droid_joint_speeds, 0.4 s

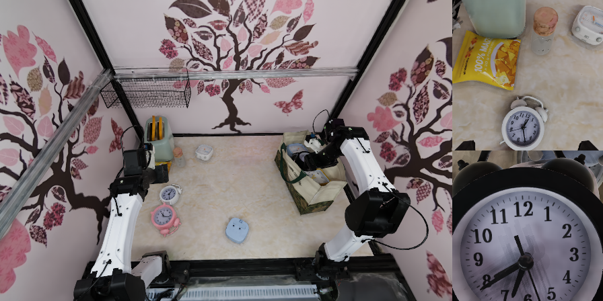R joints -6 98 97 -80 -9 -20, 343 -311 218, 18 14 -97, 26 -96 -9, 65. L joints 7 65 63 -45 2 2, 317 333 250, 69 4 -72, 6 -100 0, 70. Camera -116 60 891, 64 -1 -77, -2 -100 -1

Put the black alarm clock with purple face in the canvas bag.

[0.00, -0.02, -0.14, 0.12, 0.00, 0.00, 0.56, 0.00, 0.00, 0.00, 0.00, 0.00, 0.00, 0.22]
